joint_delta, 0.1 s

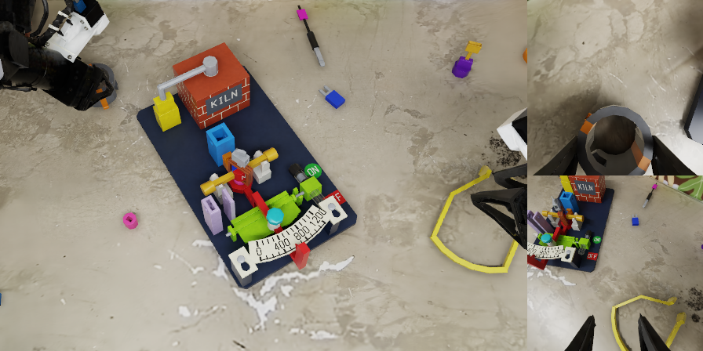R joints -14 57 49 -48 -36 -42, 260 -259 184, 56 47 -68, 64 -77 -1, 42. L joints 1 128 97 -30 20 31, 531 261 39, 44 -33 -83, -58 -81 1, 62. Camera 11 17 709, 46 -3 -89, -3 -100 2

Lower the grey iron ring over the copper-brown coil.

R500500500500500500501 L500498502495500500459
